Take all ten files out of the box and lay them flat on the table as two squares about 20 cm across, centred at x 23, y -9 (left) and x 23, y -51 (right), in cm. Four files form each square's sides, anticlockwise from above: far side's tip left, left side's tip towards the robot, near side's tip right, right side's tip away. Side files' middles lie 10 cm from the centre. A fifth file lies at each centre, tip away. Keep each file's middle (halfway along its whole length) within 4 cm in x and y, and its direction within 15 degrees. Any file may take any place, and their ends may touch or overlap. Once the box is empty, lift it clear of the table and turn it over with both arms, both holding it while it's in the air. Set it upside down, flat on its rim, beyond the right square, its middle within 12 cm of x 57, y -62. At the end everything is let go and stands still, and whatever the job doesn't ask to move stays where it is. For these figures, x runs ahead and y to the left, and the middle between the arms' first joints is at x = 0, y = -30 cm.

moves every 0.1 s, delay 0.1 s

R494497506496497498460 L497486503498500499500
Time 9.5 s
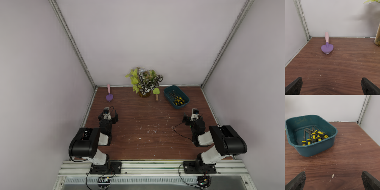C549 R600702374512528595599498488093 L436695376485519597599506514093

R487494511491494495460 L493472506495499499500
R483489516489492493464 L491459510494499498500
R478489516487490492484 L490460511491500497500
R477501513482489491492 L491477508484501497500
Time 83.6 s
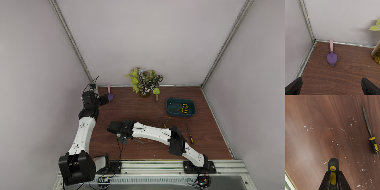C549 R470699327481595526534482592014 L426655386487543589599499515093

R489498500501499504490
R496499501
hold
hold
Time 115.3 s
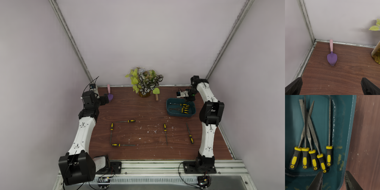C549 R597701408485598516505485599037 L426655386486543589599499515093

R513504491495504497500
R510504490495504497500
R509504490495503498500
R509504490495503498500
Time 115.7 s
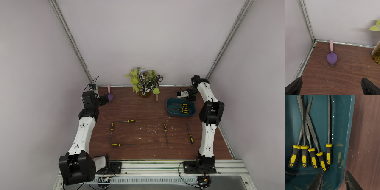C549 R598701408486598516507485599037 L426655386486543589599499515093

R509504490495503498500
R508503492496503498500
R506503494497502498500
R503502496
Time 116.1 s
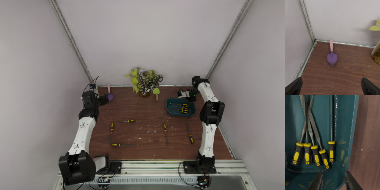C549 R600702407488598513508488599037 L426655386486543589599499515093

R501502498
R500502499
hold
hold
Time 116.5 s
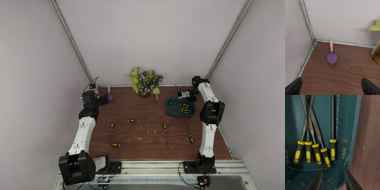C549 R600702406489599512509489599037 L426655386486543589599499515093

R488507501500499501478
R476513502500498501478
R479511503500498500488
R474511507
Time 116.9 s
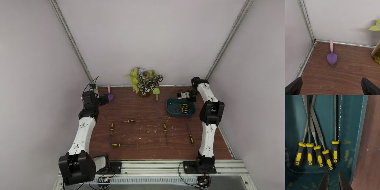C549 R599704405488599510509491599016 L426655386486543589599499515093

R475511510503498500500
R478514509
R484511507
R489511507
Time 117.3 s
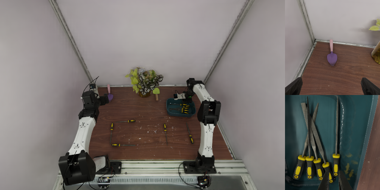C549 R592708406488599510508491599016 L426655386486543589599499515093

R492510507
R492511507
R492512506
R491511506
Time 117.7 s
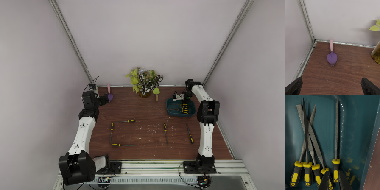C549 R592711406488599510508491599016 L426655386486543589599499515093

R491510506
R491510506
R492508505
R493506504
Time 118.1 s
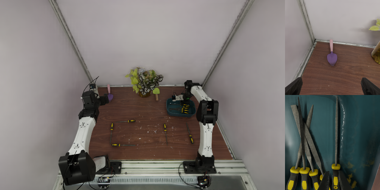C549 R591714407488599510509491599016 L426655386486543589599499515093

R493503505
R494501505
R494501504
R494500503
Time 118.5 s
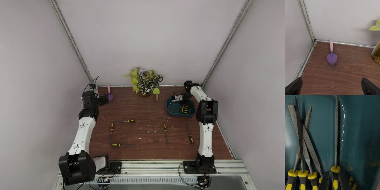C549 R590715407488599511508490599016 L426655386486543589599499515093

R496500502
hold
hold
hold
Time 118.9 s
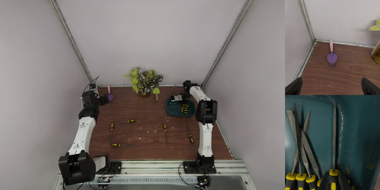C549 R589715408488599512507489599016 L426655386486543589599499515093

R500505500
R500509500
R499511501
R499511501
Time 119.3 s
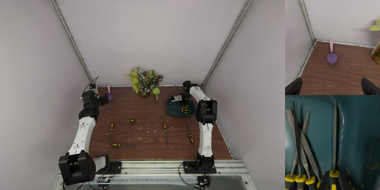C549 R589716408488599512507489599016 L426655386486543589599499515093

R499510503
R498509503
R498509503
R498508502
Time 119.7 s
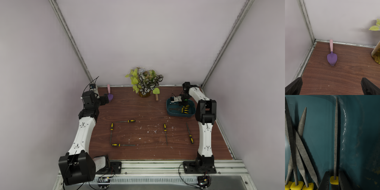C549 R589720408488599511507489599016 L426655386486543589599499515093

R498505501
R499503502
R499503501
R499503501
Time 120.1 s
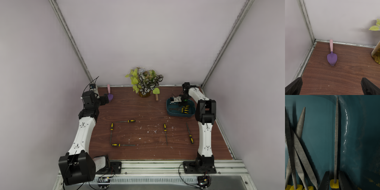C549 R588721408488599511508490599016 L426655386486543589599499515093

R499503501
R499503500
R499503500
R499503500
R499503500500500500484
R499503500500500500484
R499502501
R499503499
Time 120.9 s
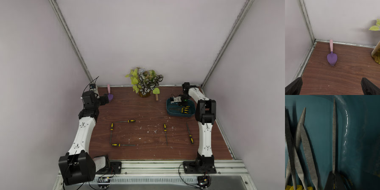C549 R588721409488599511507489599003 L426655386486543589599499515093

R499502499
R499502499
R499502499
R499502499
R499502499
R499502499
R499502499
R499502499
R499502499
R499502499
R500479498499501501498
R501457497
R501440498499508502498
R502431497498515502498
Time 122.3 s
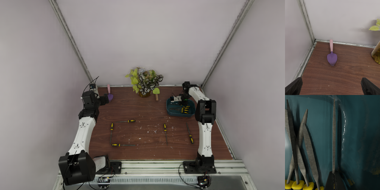C549 R588716409488599512508489599003 L426655386486543589599499515093

R496439486495520502498
R490448476493522502498
R479467467491521501498
R471472465492520501498
